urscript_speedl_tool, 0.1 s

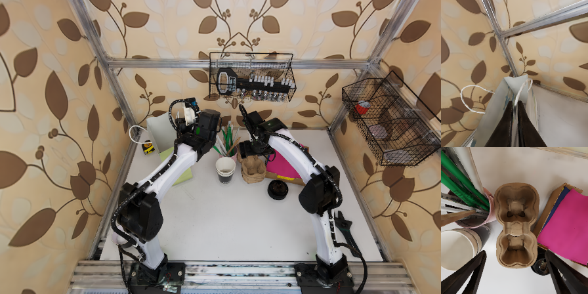R 142 728 557, -6 95 32, 98 0 18, 91. L -163 557 582, -67 21 72, 74 31 60, 5. Camera 893, 0 77 63, 100 0 0

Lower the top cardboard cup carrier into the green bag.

speedl(in_tool([0.009, 0.007, 0.070, 0.00, 0.00, 0.00]), a=5) # right
rq_move(0) # right
speedl(in_tool([0.063, -0.033, -0.029, -0.06, -0.04, 0.08]), a=5) # left
rq_move(255) # left
